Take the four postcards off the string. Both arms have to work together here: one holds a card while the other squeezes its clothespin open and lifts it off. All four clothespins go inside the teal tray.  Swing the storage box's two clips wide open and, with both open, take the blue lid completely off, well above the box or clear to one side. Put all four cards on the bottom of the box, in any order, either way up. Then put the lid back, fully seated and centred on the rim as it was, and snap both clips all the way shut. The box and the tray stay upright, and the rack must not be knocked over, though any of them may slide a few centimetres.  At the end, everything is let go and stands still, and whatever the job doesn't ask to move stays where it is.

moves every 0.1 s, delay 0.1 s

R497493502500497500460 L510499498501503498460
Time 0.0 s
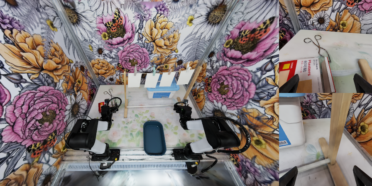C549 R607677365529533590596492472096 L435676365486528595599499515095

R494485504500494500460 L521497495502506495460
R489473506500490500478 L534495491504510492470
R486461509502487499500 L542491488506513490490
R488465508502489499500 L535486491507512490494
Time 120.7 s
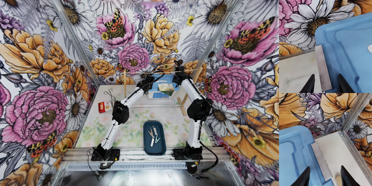C549 R602644417535563569592492461052 L523652412511552585597512480042

R499507500 L500483501503501497500
R500506500 L500485501503500498500
R500505501 L500491501
R500505501 L501497501
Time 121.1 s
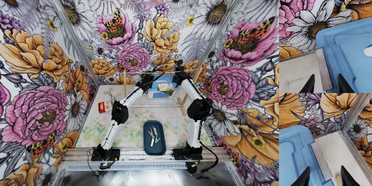C549 R602644417535563569592492461052 L523648412513550585597510479042

R500505501
R500503500
hold
L500503500
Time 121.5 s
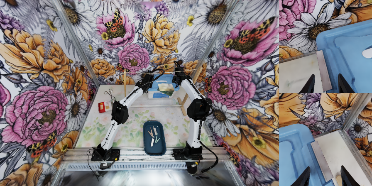C549 R602646417535564569592491461052 L523647412513549586597510479042

L500503500
L500503500
L500503501
L500503501
L500503500
L500507500
L500508500
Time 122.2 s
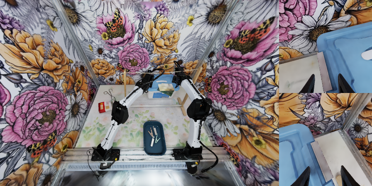C549 R602646417535564569592491461052 L523645412513548587597510480042

L500508500
L500508500
R499509500499499500495 L500521501498500501495
R499517501499499500495 L499532501498500502495
R499517501500500500493 L499532501498500502493
R499511503502500500493 L499520501499500501493
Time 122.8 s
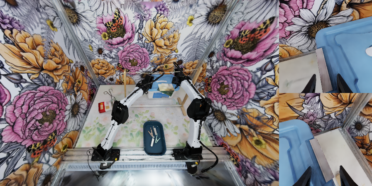C549 R602650416535566567592490461047 L523651412512550586597511480036

R499505504503500501493 L499515499499500501495
R501506501502500500493 L497515498
R501506499500500500493 L497516497497501501500
R500506497499500500493 L497516496496501502500
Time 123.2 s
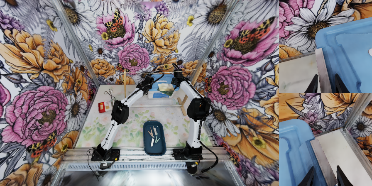C549 R602651418535563569592492461036 L523652414512547588598510481031

R501506495 L497516495495501502500
R501506495 L496516495495501503500
R502506495 L495516495495501503500
R504506495497499500500 L492516495495501503500
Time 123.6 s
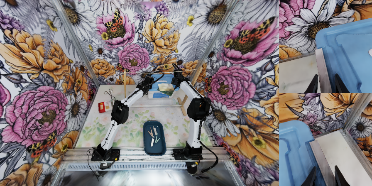C549 R602651419536562570591492460031 L523652414512546588598510482031

R507505495497499500500 L489516495495501503500
R510505495497499501500 L487515495494501503500
R512505495497499500500 L484515495494501504500
R514504494497499500500 L482514496494501504500
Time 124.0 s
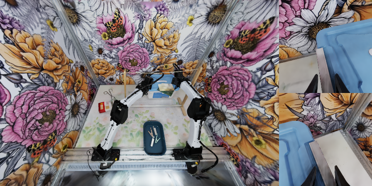C549 R603651419535562570592493460031 L523652413513545588598509481031

R514504493496499499500 L481514496494501504500
R514503493496500499500 L482513497494501504500
R516501492496500498500 L480511498494500504500
R519498492496500498500 L479508498494500504500
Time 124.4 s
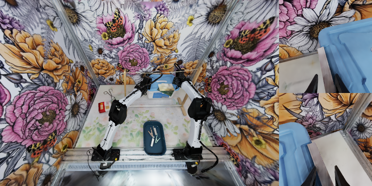C549 R605651419534562571592494461031 L520652413514546588598508480031

R516498492496500498500 L481509497495500504500
R512498492497500499500 L484509497495500504500
R505496495 L491506496496500503500
R500494497 L497501495498501501500
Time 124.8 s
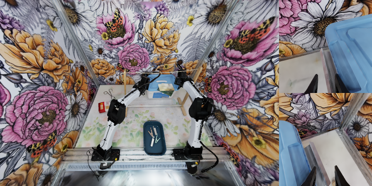C549 R610653418535564568591492460031 L515655413511549586598511481031

R499493498 L500496497
R499493498 L500494497
R499493498 L501490498
R500493498 L501489499
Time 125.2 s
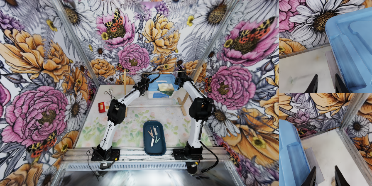C549 R610653418535565568592492461031 L515657413511551585597512481031

R500493498 L501490499
R500493498 L501493500
R500493499 L500496500
R500494500
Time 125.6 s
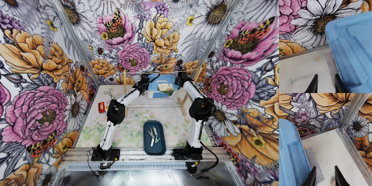C549 R610652417534565568592491461031 L515655412512550586597511480031

R500496500
R500498500
hold
hold
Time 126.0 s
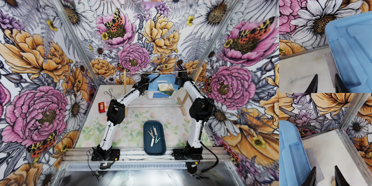C549 R610651417534564568592492462031 L515655412512550586597511480031

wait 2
R500490496501501500520
R500481492502501500520
R488480488507505502510
R476483487512508504500
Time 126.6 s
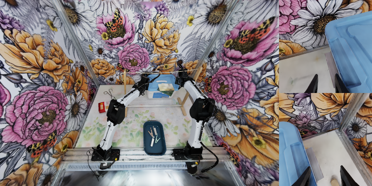C549 R610649416535564569592492461050 L515655412512550586597511480031

R468490482517511508500
R464492481521512510500
R471491476524513513500
R479484475527514514500
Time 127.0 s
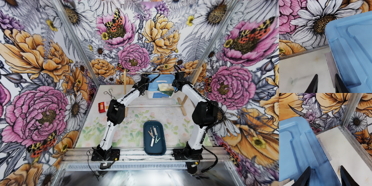C549 R599649407535559573590501456050 L515655412512550586597511480031

R490481486523512511500
R490481485524512512500
R489485481524511514500
R486495471523511516500
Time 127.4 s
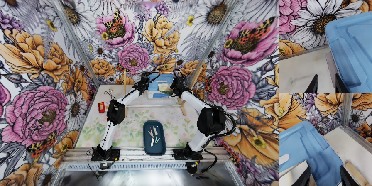C549 R594646398536549580584520450050 L515655412512550586597511480031

R485493471525510518500
R487491475526510520500
R489493476526509521500
R489494477525509522500
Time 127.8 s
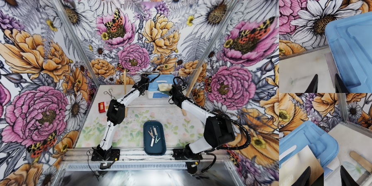C549 R589648386535539585576541450050 L515654412512550586597511480031

R489496477524508522500
R488497478524507523500
R488498479524507523500
R487498480523506523500
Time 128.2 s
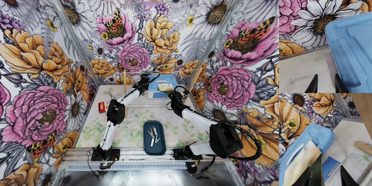C549 R585650376532529590563564457050 L515654412512550586597511480031

R487497481523506524500
R487497483522506525500
R488497484522505525500
R487498487521505525500
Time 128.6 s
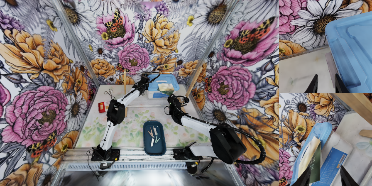C549 R579653369529519594547582469050 L515655412512550586597511480031

R486499489520504525500
R484498495520503526500
R484502500518503526500
R483505510517502525500
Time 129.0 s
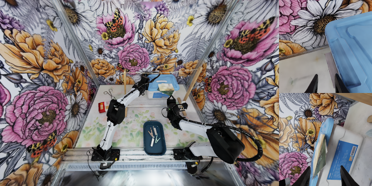C549 R574652366527508596526595485050 L515655412512550586597511480031

R483503517517501525500
R489501526513501518500
R494495530510501513500
R497492530508501509500
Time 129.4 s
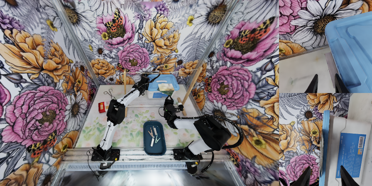C549 R570654370527501596507600497050 L515655412512550586597511480031

R499497527504500505500
R498504521
R497507518
R497509517
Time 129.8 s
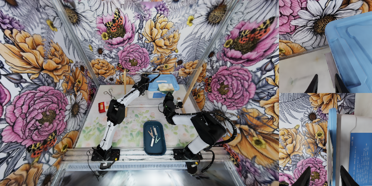C549 R570650376529497596501600503050 L515655412512550586597511480031

R496511517
R497511517
R497511517
R497511517
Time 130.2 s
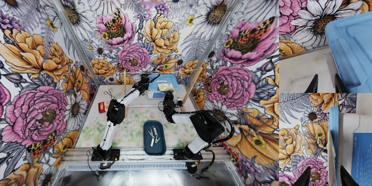C549 R570650380529496596500600504050 L515655412512550586597511480031

R497513515
R496514512497499499500
R496514509497499499500
R496514508497499499500
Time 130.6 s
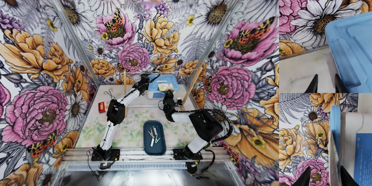C549 R571650382529496596500600504050 L515655412512550586597511480031

R497513508
R497513508
R497511506
R498506504
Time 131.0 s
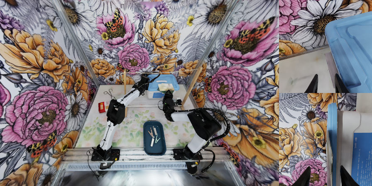C549 R570652383528497596501600502050 L515655412512550586597511480031

R499501502
hold
hold
hold
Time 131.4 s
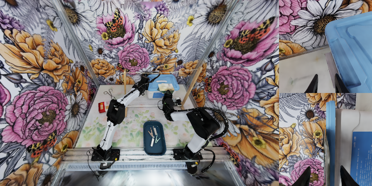C549 R570653384528498596501600502050 L515655412512550586597511480031

hold
hold
R500500504
R499500507
R499500510
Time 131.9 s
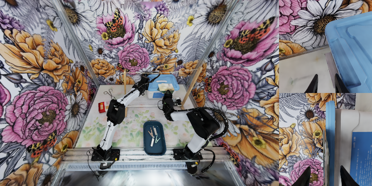C549 R570653384528498596501600502050 L515655412512550586597511480031

R498500509
R499500508
R499500508
R499501508
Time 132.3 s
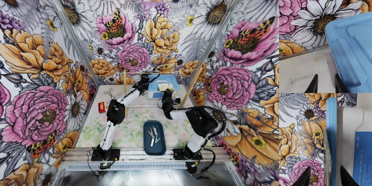C549 R569652387528498596501600502050 L515654412512550586597511480031

R499502506
R499502503
hold
hold
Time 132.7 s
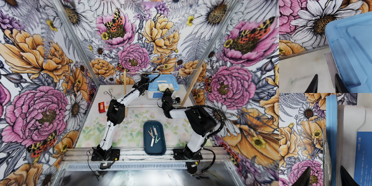C549 R569653389528498596501600502050 L515654412512550586597511480031

hold
R499500500500501500460 L500500500499500500513
R500500500500501500460 L500500500499500500513
R500500500500501500470 L500500500500500500508
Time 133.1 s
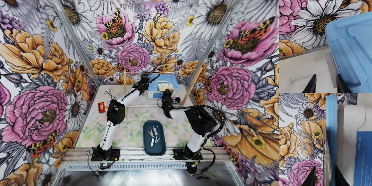C549 R569653389528498596501600502021 L515654412512550586597511480039

R500500499500500500490
R500500499500500500493
R500500499500500500493
R500500499500500500493
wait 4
R501495500
R501490500
R501483497
R501476493
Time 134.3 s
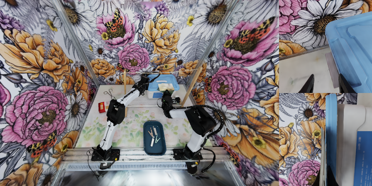C549 R569653389528499596501600501008 L515654412512550586597511480044

R502468487 L496497500
R503463482 L491494500
R509460478501500502494 L489490497500501503500
R513462477499500503494 L488487494501502505500
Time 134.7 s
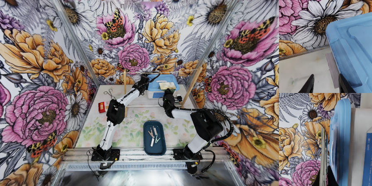C549 R570644387528498596500600502008 L514654413512550586597511481044

R514471480497500503494 L492490493501503505500
R515476482496499503494 L502492486502505511500
R516479483495499503494 L511494481504506517500
R518476483495498504494 L517494476506507522500
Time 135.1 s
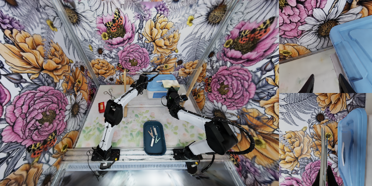C549 R574633381528499596497600502008 L511649411511548587596517479044

R517471483496498505494 L523491473508508524500
R515469484497497505494 L525488473509508524500
R513470485497497505494 L522486476511507524500
R512474485497497505494 L519487478511506524500
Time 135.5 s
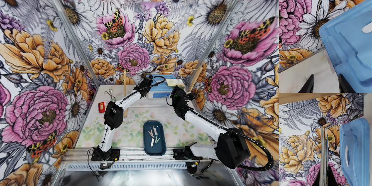C549 R580625376528504596493600498008 L518647402509546588587539471044

R512475484497497504494 L519488478511506524500
R511475483497497504494 L521490479511506524500
R511474483497497504494 L523492479511506524500
R509475483497496504494 L524495480511505525500
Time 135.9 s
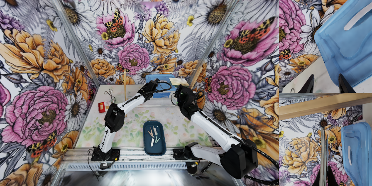C549 R584618372527508596489599495008 L526644394507540591573560468044

R507477483497496503494 L525498481511505525500
R505482483496496502494 L528503483510504525500
R504484483496495502494 L530511485510504525500
R503485483496495501494 L533521488509503526500
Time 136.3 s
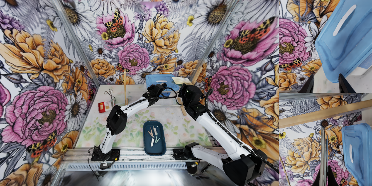C549 R587613367524512596487599491008 L534641387507531595554578470044

R503485483496495501494 L536530491508503527500
R501484483496495501494 L539535492508503527500
R501485483495495500494 L539532493508503527500
R500486482495495500494 L537526493509503524500
